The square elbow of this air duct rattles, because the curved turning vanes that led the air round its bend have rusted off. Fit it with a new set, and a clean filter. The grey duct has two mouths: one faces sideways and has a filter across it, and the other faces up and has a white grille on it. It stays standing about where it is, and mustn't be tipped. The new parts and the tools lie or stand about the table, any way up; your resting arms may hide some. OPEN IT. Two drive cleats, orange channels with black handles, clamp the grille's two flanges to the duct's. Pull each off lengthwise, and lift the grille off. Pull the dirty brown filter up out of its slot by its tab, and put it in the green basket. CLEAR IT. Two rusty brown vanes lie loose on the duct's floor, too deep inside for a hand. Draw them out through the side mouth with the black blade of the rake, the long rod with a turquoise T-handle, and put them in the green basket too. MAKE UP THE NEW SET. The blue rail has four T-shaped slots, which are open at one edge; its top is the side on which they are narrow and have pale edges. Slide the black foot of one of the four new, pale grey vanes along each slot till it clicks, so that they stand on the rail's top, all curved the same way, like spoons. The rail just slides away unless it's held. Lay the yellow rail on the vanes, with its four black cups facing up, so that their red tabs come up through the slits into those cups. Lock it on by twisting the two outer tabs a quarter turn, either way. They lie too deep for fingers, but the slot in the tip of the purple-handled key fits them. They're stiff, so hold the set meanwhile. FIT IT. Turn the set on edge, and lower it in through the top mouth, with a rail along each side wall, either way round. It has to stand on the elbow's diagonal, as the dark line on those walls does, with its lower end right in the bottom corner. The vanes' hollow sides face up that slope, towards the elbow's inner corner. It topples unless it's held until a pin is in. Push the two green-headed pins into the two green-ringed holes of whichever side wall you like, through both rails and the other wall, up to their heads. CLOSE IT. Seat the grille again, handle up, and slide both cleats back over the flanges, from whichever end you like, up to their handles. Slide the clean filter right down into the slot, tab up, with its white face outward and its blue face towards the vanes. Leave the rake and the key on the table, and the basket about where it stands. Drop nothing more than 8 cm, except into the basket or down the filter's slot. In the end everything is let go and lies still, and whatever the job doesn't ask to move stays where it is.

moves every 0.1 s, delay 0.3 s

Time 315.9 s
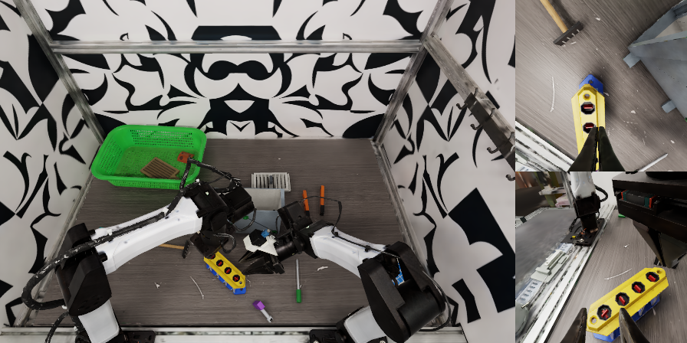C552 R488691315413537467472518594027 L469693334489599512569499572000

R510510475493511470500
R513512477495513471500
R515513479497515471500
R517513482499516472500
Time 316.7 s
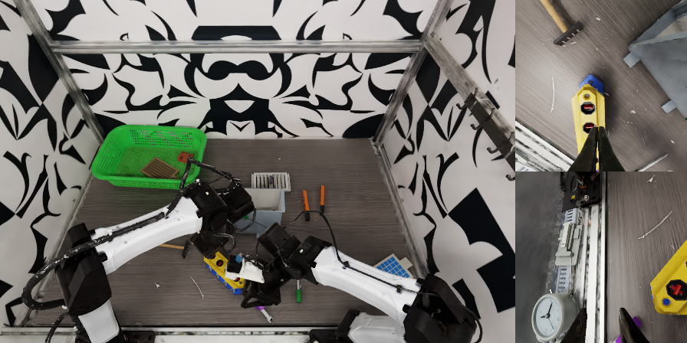C552 R490695298436571470499539592027 L469693334489599512569499572000

R528520495508524478500
R528518500511525481500
R528516504513526483500
R527514508515527487500
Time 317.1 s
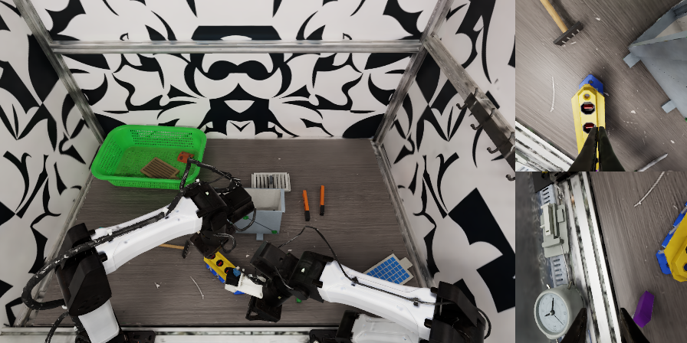C552 R495700292449584481522533592027 L469693334489599512569499572000

R526512511516528489500
R521508513513522493500
R517506515514521496500
R515505516514519498500
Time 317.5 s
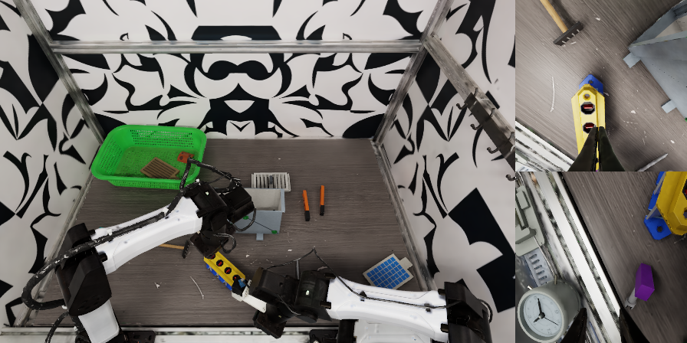C552 R501705289462592501546518587027 L469693334489599512569499572000

R514505513514517499500
R511504514513515500500
R507504515512512501500
R504504514512510502500
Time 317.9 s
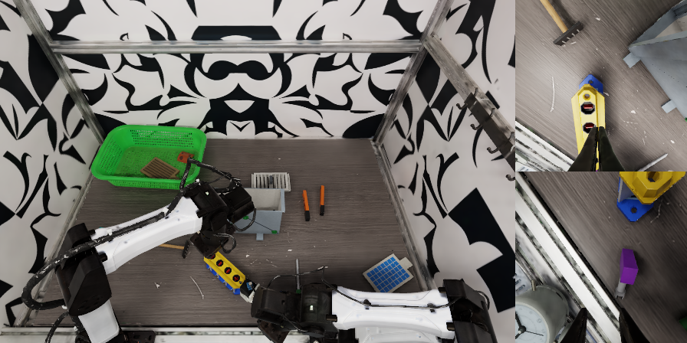C552 R505708290467593515560509580027 L469693334489599512569499572000

R502503513510508502500
R501501511509506502500
R501499510507504501500
R502498509506503501500
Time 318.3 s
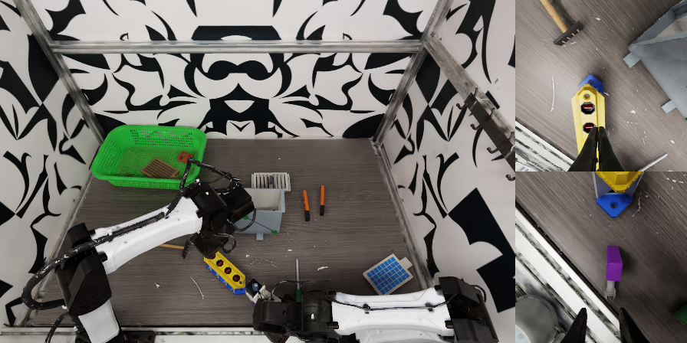C552 R506710292469592523566504575027 L469693334489599512569499572000

R502498508506502500500
R503498507506501500500
R503498507505501500500
R503498506504501500500
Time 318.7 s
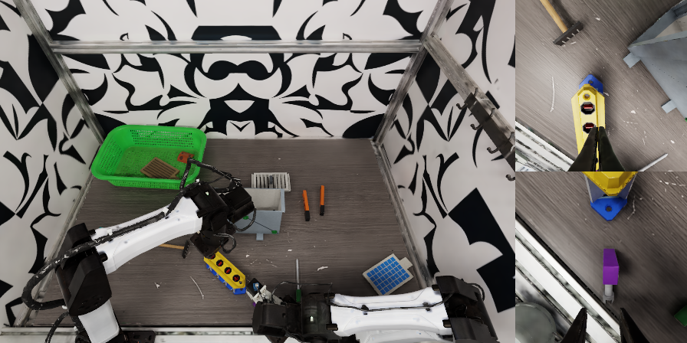C552 R506710292469591526569503573027 L469693334489599512569499572000

R502498504503500500500
R501498503
hold
hold
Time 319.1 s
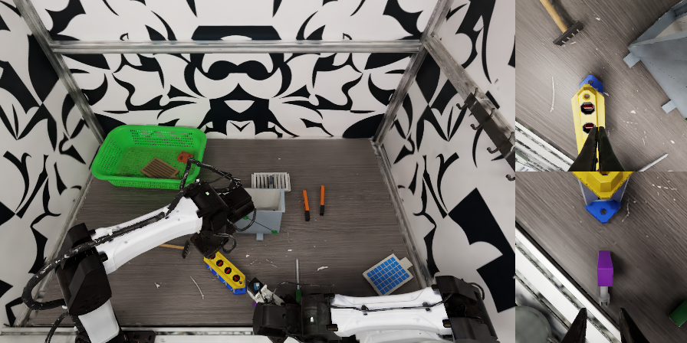C552 R507710294469591529569500572027 L469693334489599512569499572000

hold
hold
R500505501
R499509502500500500500
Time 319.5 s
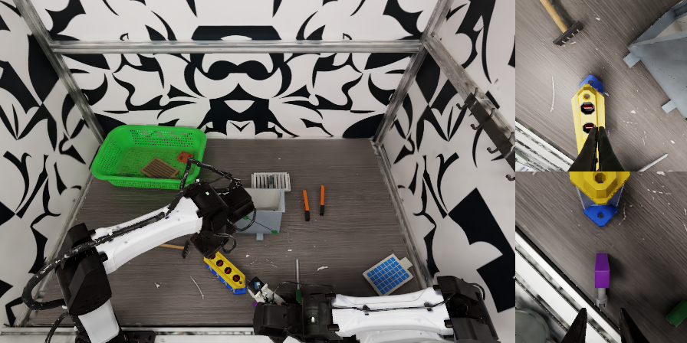C552 R507710294469590531570500572027 L469693334489599512569499572000

R497513503
R494513503
R492513504
R491512504
R492508502
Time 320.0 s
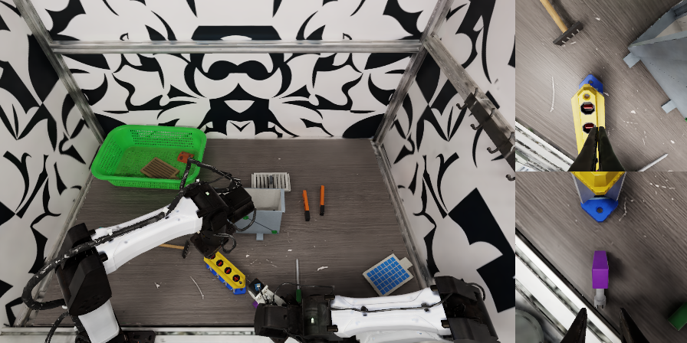C552 R507713295470590531569498572027 L469693334489599512569499572000

R492508502
R492507501
R494509502
R494509501
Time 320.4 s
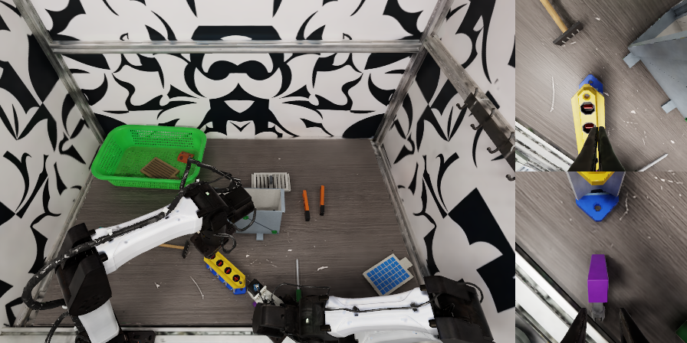C552 R506717296470590531569498572027 L469693334489599512569499572000

R494509501
R493509501
R494507501
R495504500
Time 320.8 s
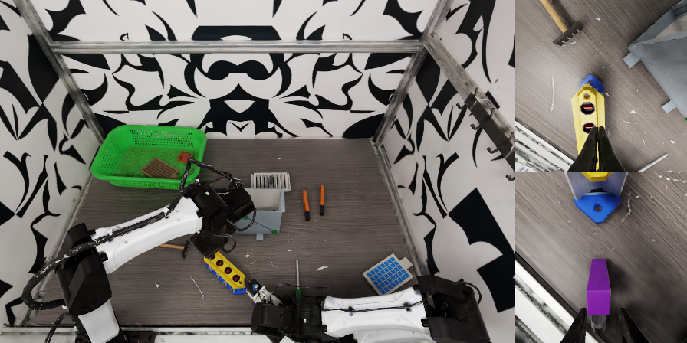C552 R506719296470590532569498572027 L469693334489599512569499572000

R495502499
R496501499
R497502499
R498502498
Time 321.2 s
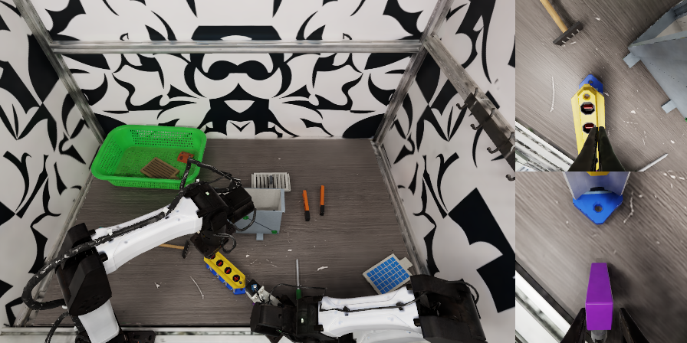C552 R505720297469590532569498572027 L469693334489599512569499572000

R498502498
R499501498
hold
hold
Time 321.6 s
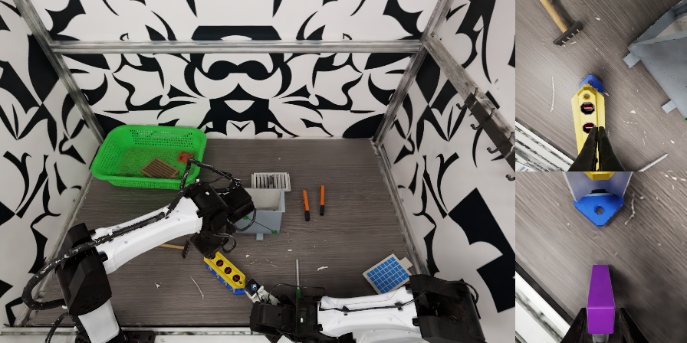C552 R505721297469590531569499572027 L469693334489599512569499572000

hold
hold
hold
R500500500501500500473
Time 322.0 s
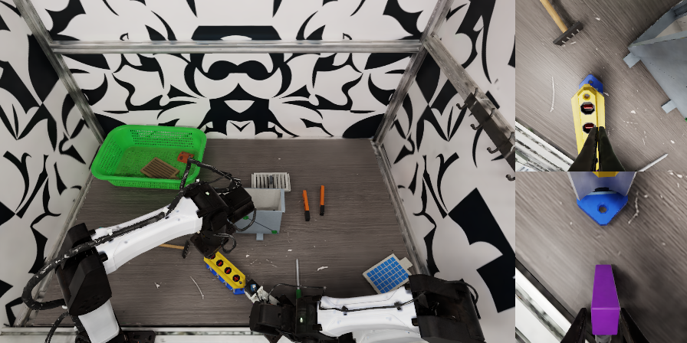C552 R504721296469590530569500572027 L469693334489599512569499572000

R500500500501500500473
R500500501501500500488
R500500501501500500488
R500500501501500500488
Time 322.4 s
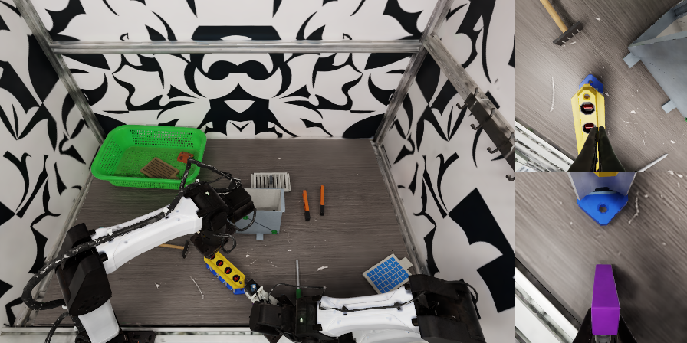C552 R504721296469590530569500572013 L469693334489599512569499572000

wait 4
R501500501501501500514
R501500501500501500508
R501500501500501500506
hold
hold
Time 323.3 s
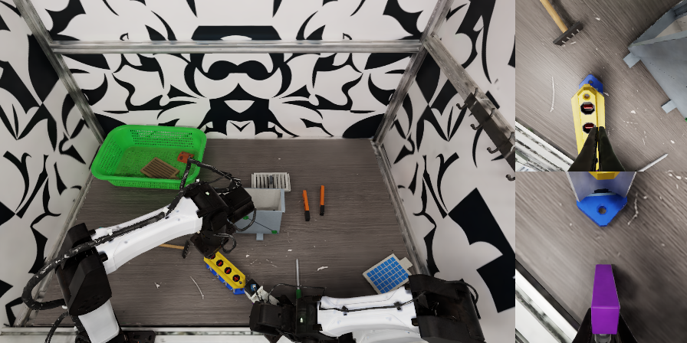C552 R504721297468590531569499572019 L469693334489599512569499572000

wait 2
R498499500
R496499501500500499500
R496499501
R495497501
R496497501
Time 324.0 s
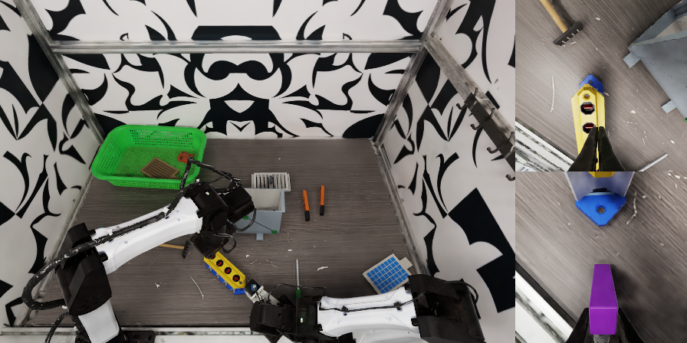C552 R505721297469590531569499572021 L469693334489599512569499572000

R496497500
R496497500
R496497500
R497497500
R497497500
R498497500
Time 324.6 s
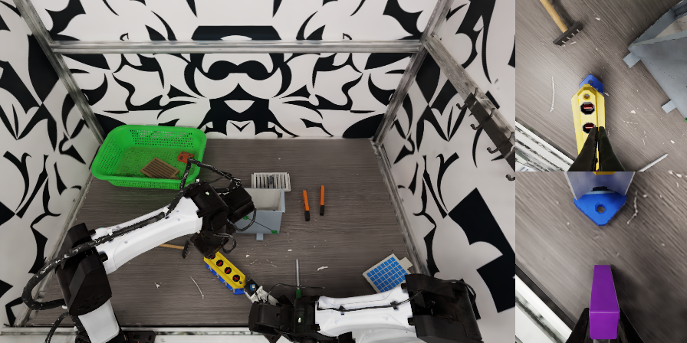C552 R504722297470590531569498572021 L469693334489599512569499572000

R499498500
hold
hold
hold
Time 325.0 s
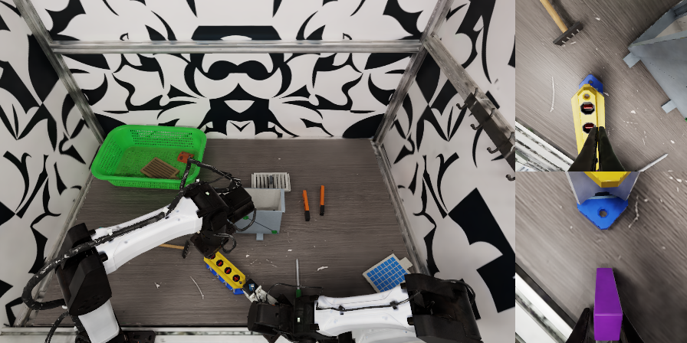C552 R503721297469590531569499572021 L469693334489599512569499572000

hold
hold
hold
R499499500500500501479
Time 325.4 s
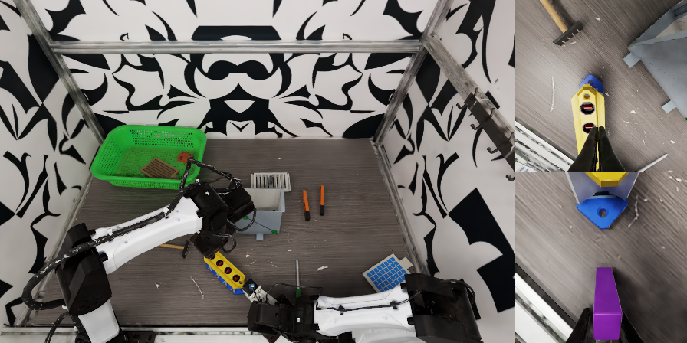C552 R504721297470590531569498572021 L469693334489599512569499572000

R499499500500500501479
R500500499500500501492
R501502499499500500493
R501502499499500500493
R501502499
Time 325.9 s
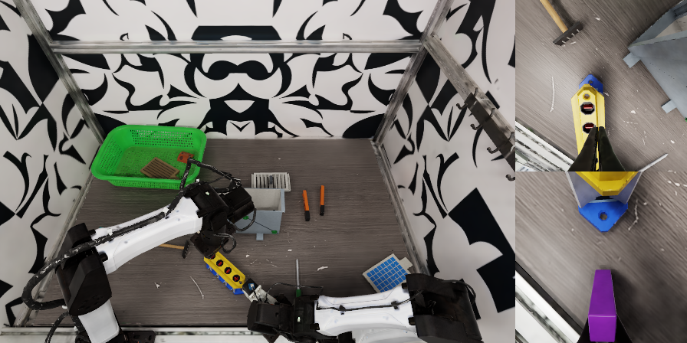C552 R503720297469590532569499572008 L469693334489599512569499572000

R501502499
R501502499
R501502500
R501501500
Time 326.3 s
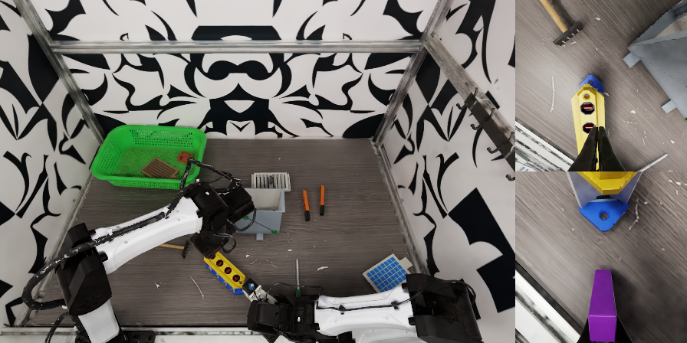C552 R503720297469590531569499572009 L469693334489599512569499572000

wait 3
L503496496497501496536
L507492493494502493536
L513486490491504487524
L516481489488504483500
L516477488487504480500
L517474487486504478500
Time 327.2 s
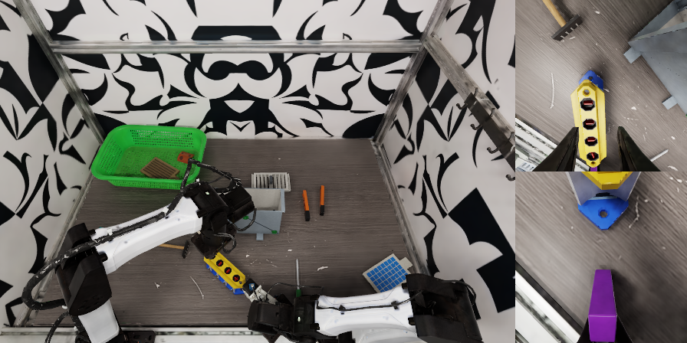C552 R503721297469590531569499572009 L470693333492599509570499571035

R499490501500499498493 L519471487487504476500
R497479501501499497493 L520467487488505475500
R496465504502498498493 L519466489490505476500
R495454507503498499493 L518466491492504477500
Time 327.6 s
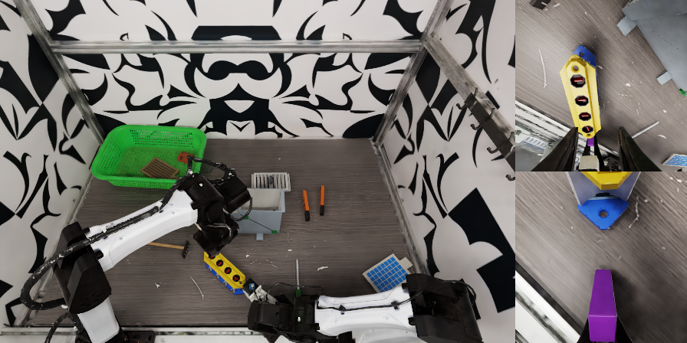C552 R504721297469590531569499572009 L476689331512599495571495570036

R500456508503497498493 L516469491493504479500
R502461515508496500493 L517468493493504478500
R502466522512493503493 L519465495494504476500
R499473528517493506493 L519467496495504477500
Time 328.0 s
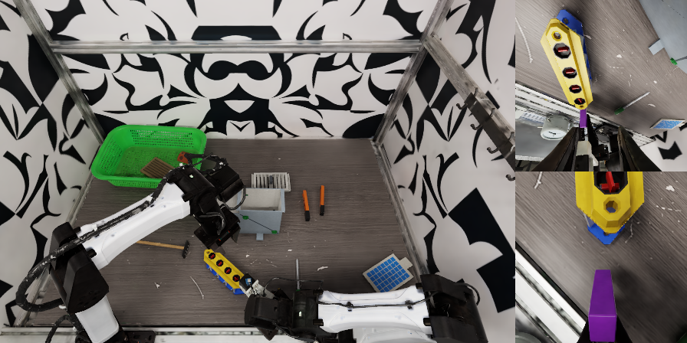C552 R501710298467589532568499573009 L481684330527595486572490569036

R492476533520494508493 L518471496496504479500
R488483533523495508493 L513476497498503484500
R486485535524496508493 L508480498500502488500
R485481536526498510493 L505483500501501491500
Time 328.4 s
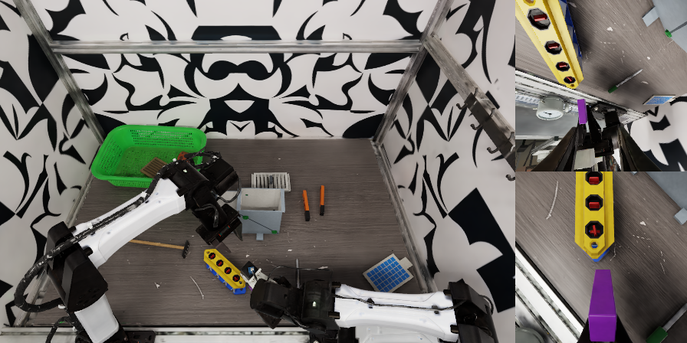C552 R501701304460583538565496576009 L485679328542588477571484568036

R484476536525500512493 L503484500502500492500
R485476528521500511493 L502485501502500493500
R487475524518502510493 L501486501502500494500
R489476521516502509493 L500488500502500495500
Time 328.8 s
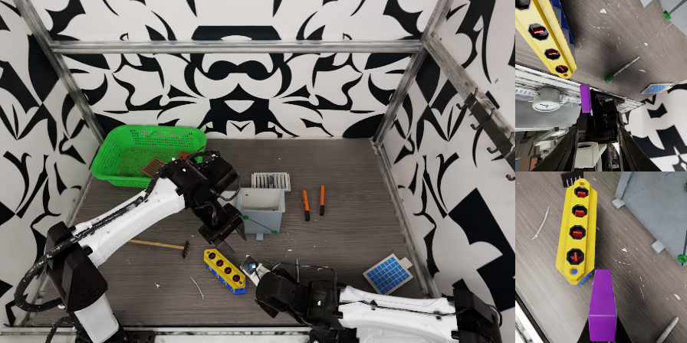C552 R499700314454570554563483576009 L487677328548584474571480567036

R492477520514503509493 L500492499501500497500
R494480518513503508493 L500497499
R495482513510503507493
R495482511509503507493 L500502500
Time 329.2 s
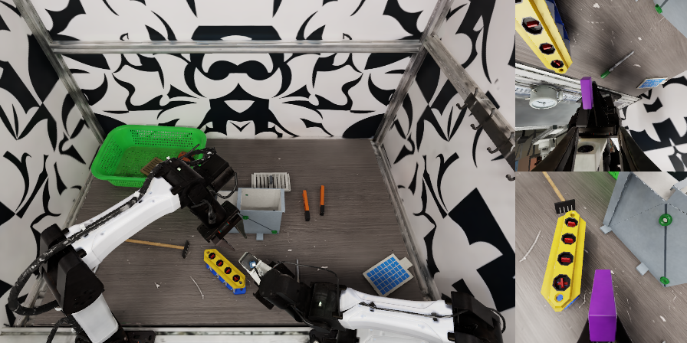C552 R497696319450561562564477574009 L488674328552582475570476567036

R495481510508503507493 L500502500
R496481510507503507493 L500502500
R497482510507503507493 L500502500
R497485509506503506493 L500502500
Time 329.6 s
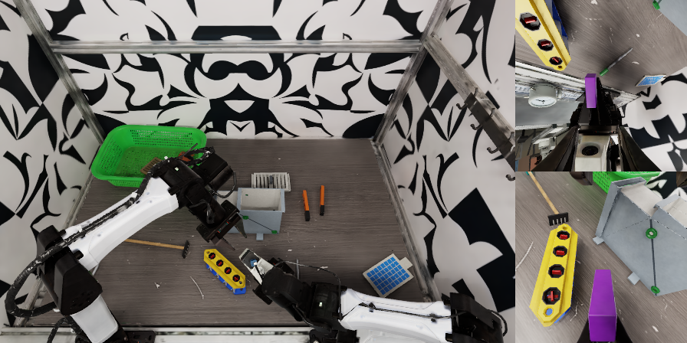C552 R497694322449554567565474571009 L488673328553581475570475567036

R497488507504502505493 L500502500
R497489505503502504493 L500502500
R498491504503502504493 L500502500
R497491503502501504493 L500502500
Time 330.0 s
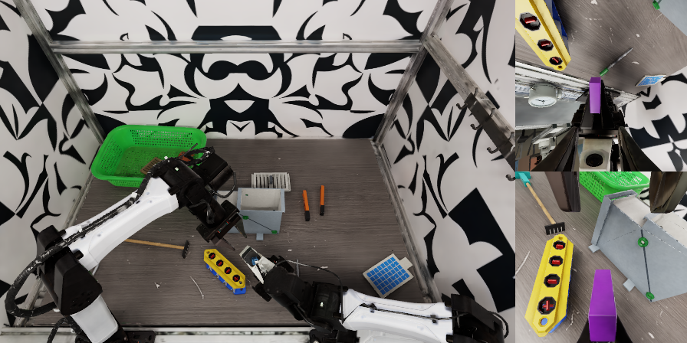C552 R496691324448549570567473569009 L488673328553581475570475567036

R497491503502501504493 L500502500
R498492503502501503493 L500502500
R499494502502501502493 L500502500
R499496502 L500502500
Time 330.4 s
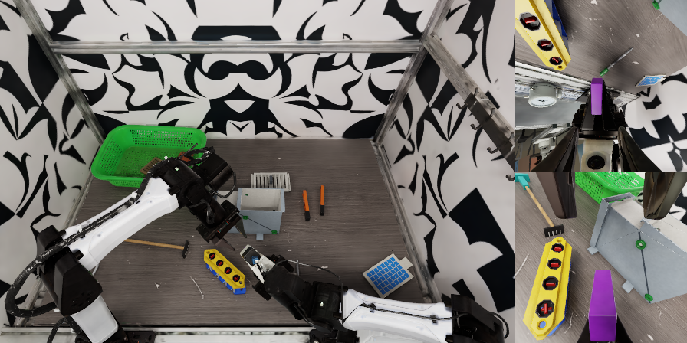C552 R496691324447548570568473569009 L488673328553581475570475567036

R499498501 L500502500
L500502500
L500502500
L499502500
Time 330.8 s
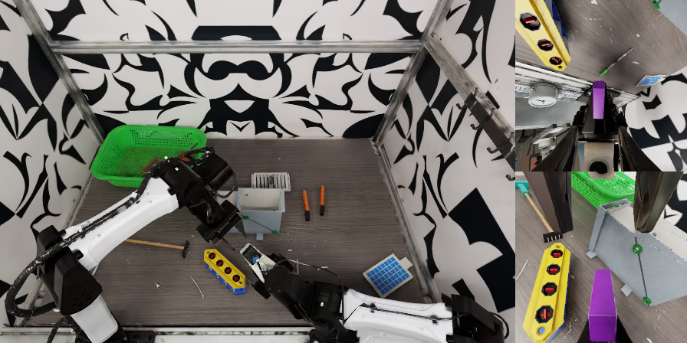C552 R496689325447546572569474568009 L488673328553581475570475567036

L499502500
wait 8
L504506499
L508512497501501499500
L511516496
L513516497503501498500
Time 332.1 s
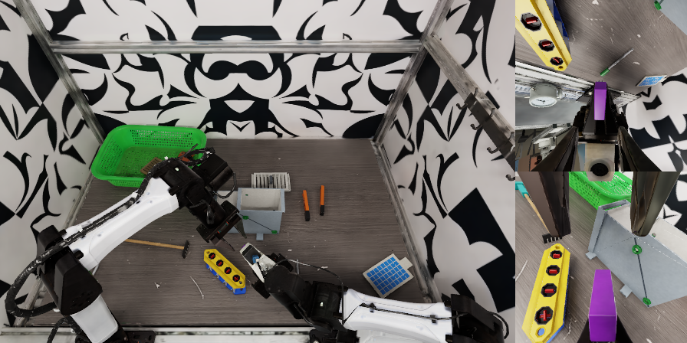C552 R496689325447545572569474567009 L488673328552582475570476567036

L512508498503501498500
L511506499503500498500
L511504500503500498500
L510507498
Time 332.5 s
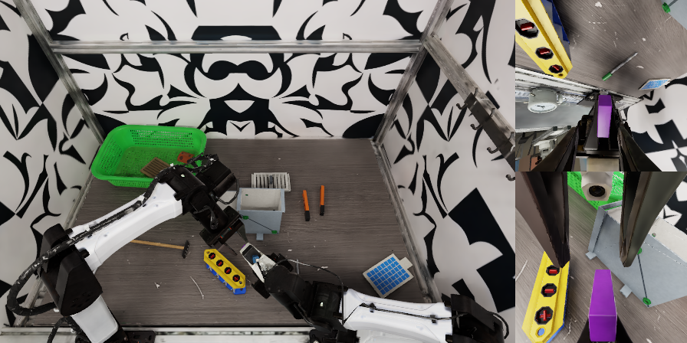C552 R496689325447545572569474567009 L489680326552582474571476566036

L509504498
L508504498
L508504498
L508507496
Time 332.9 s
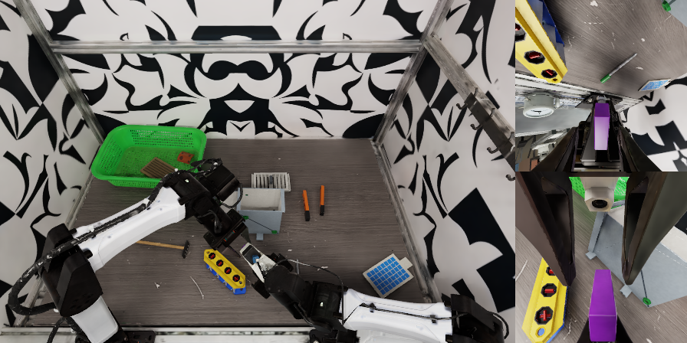C552 R496689325447545572569474567009 L491682326553582476570474566036

L509508496
L508506497
L507503498
L505502499
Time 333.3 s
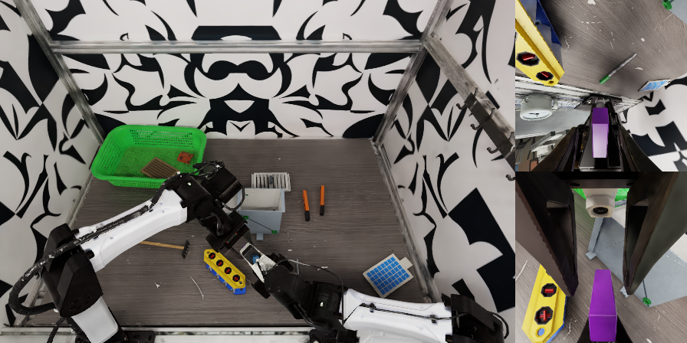C552 R496689325447545572569474567009 L492683326553581476570473566036

L504502498
L503502498
L503502498
L503501498
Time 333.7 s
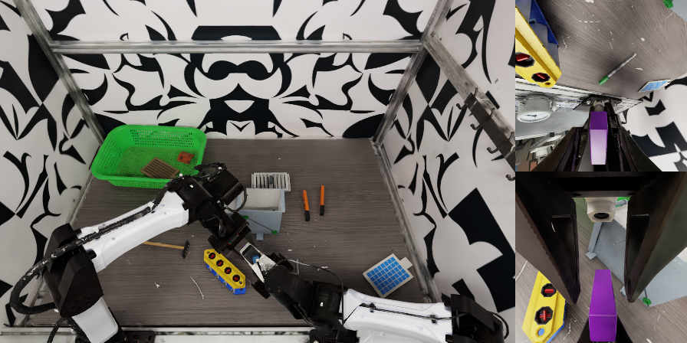C552 R496689325447545572569474567009 L493684326553581477570473566036

L502501499
hold
hold
hold
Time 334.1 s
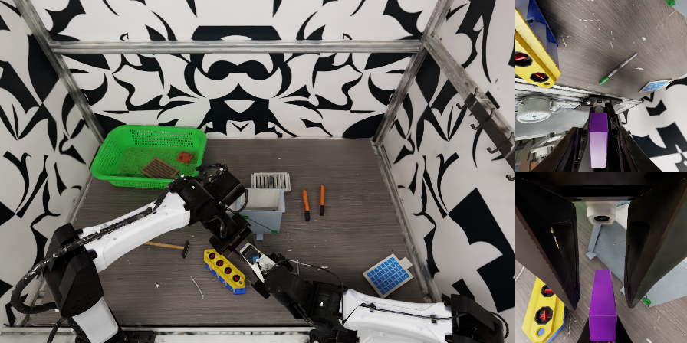C552 R496689325447545572569474567009 L494684325553582476570473566036

L500499500500500499464
L500499500500500500464
L500499500500500500485
L500499500500500500488
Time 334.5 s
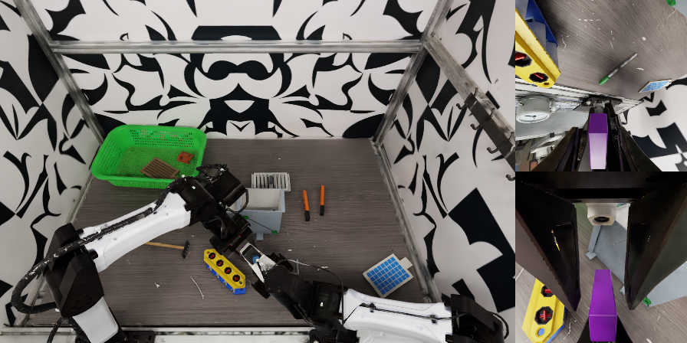C552 R496689325447545572569474567009 L494684325553582477570473566015

L500499500500500500488
L500499500500500500488
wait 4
R500500500500500500521
R500500500500500500521
R500500500500500500516
hold
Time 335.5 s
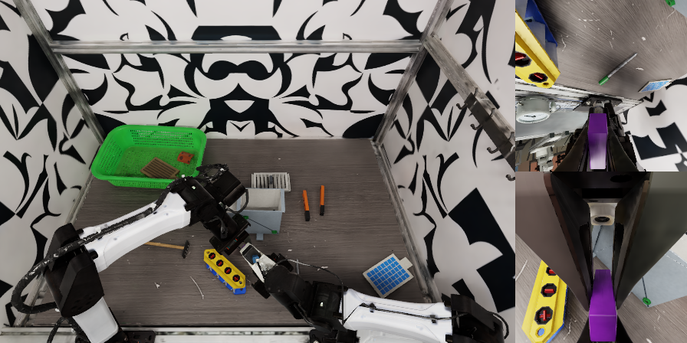C552 R496689325447545572569473567012 L494684325553582477570473566013

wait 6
R505495492
R509491485
R515486479
R519485478
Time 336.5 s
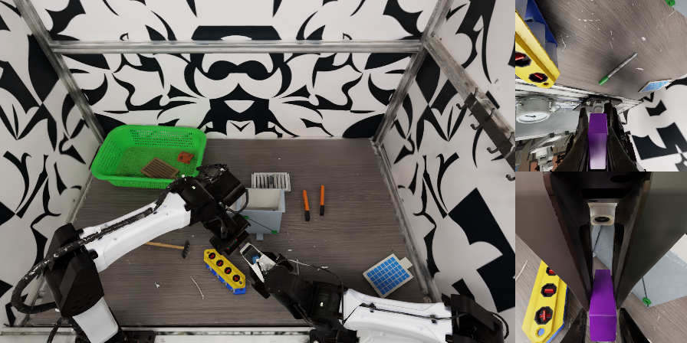C552 R496689325447545572569473567028 L494684325553582477570473566014

R527490493498504497500
R535496507497506493500
R535502518498502486500
R529506518498494480500
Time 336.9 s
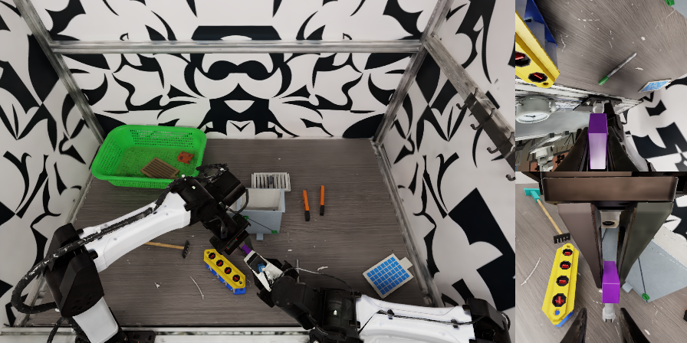C552 R498684319444544570567474570028 L494684326553581477570473566014

R519510512498486477500
R511512505497480476500
R505515500495475477500
R503515498494473479500
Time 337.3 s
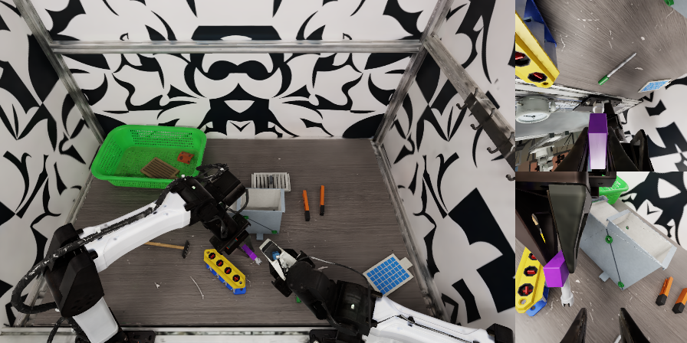C552 R511682327454550573568466565028 L494684326553581477570473566014

R501516495493472482500
R498516491492470485500
R496516488490469488500
R495516487489469491500
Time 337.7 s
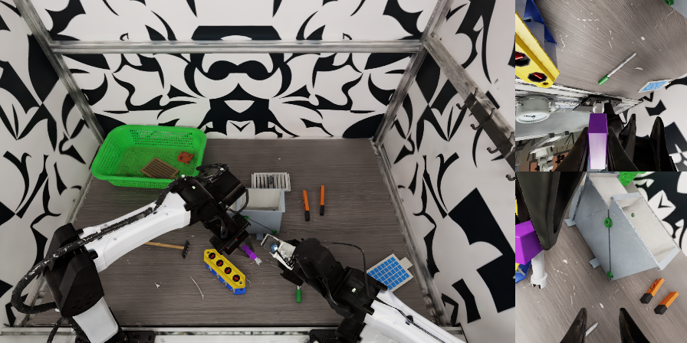C552 R515686330456562565550457575028 L494684326553581477570473566014

R493515485488469495500
R491515482487469499500
R489515480486469503500
R488512480485470507500
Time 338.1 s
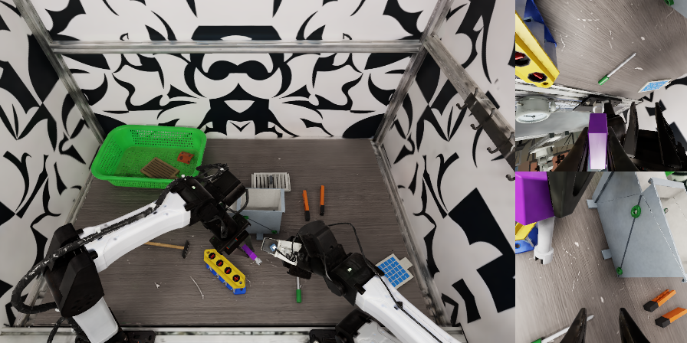C552 R516692331453576545522461589028 L494684326553581477570473566014

R485510480485472511500
R484508480484474514500
R482507479484476518500
R481506480483479520500
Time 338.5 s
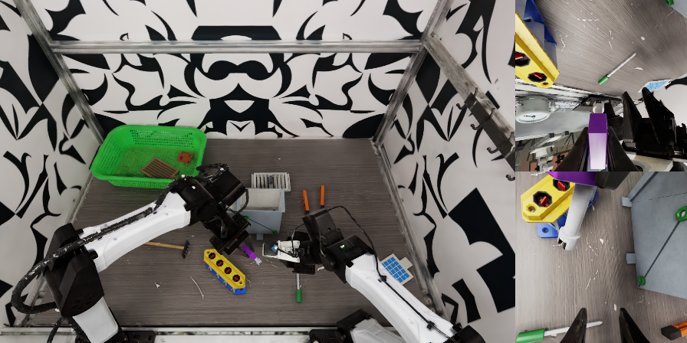C552 R516697329446580524503473596028 L494684326553581477570473566014

R479505481483482523500
R478503484483485524500
R477503486483488526500
R476502489484490527500
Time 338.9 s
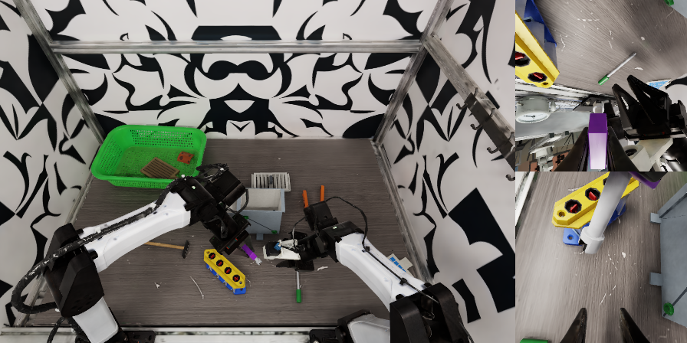C552 R512703327432574498485489598028 L494684326553581477570473566014

R475504489485492529500
R473505489485494530500
R473505489487495530500
R475506486488496530500
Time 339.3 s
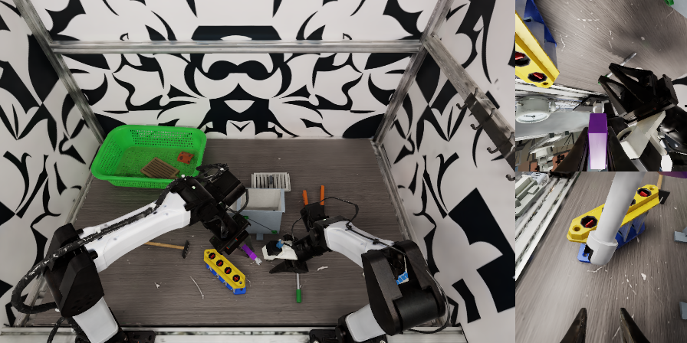C552 R507708324422560481477500597028 L494684326553581477570473566014

R478501485492496527500
R481495486495496525500
R485489489497496521500
R489487491498497517500
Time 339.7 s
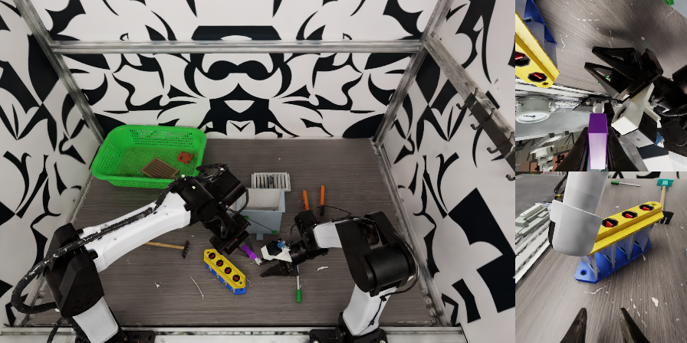C552 R499715323411535472472503596028 L494684326553581477570473566014

R494489491496497512500 L497500501503504501490
R498492489494497508500 L494500502507507501490
R499494489492497505500 L489502503512513503490
R500496488491498504500 L486504503515517504490
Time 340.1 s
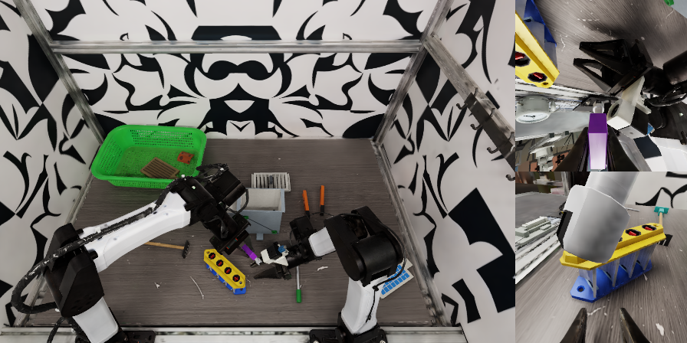C552 R496714323407524472470495595028 L494684326553582477570473566014

R500496489492498503500 L483504504517520505490
R501498489492498502500 L482505504517521506490
R501499492494499501500 L481505504517522506490
R501500494495499500500 L481505504517523507490
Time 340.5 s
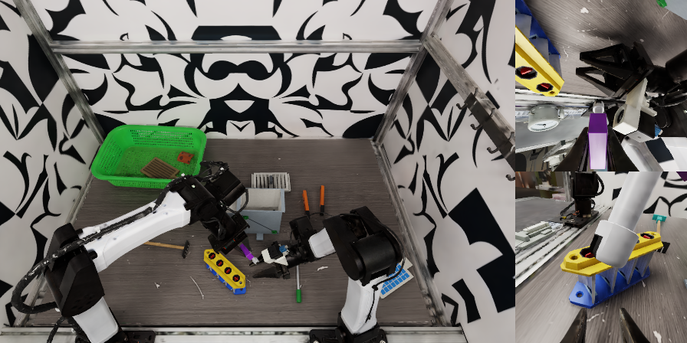C552 R495712323406520471469494595028 L492685326549585479578469555014

R501501496 L480504504516524507490
R501501498 L480503505516525507490
L480503504515525507490
L479504504515525508490
